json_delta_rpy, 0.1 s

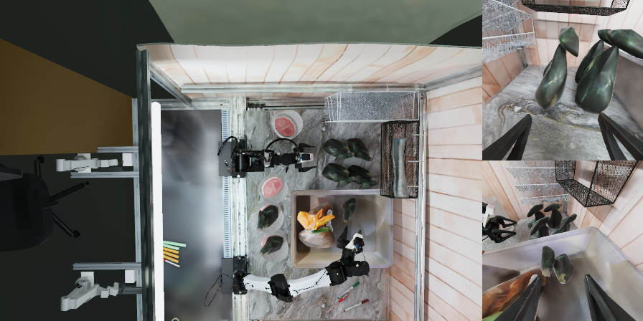R 524 -27 248, 30 84 -45, 95 -32 2, 59. L 372 310 105, 98 4 -20, 5 -100 4, 95. Camera 44 358 2020, -1 -3 -100, 100 -2 -1

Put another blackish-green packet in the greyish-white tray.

{"right": {"position": {"x": -8.2, "y": -7.5, "z": 6.0}, "rotation": {"roll": -0.2, "pitch": 0.2, "yaw": 0.1}, "grip": 0.63}}
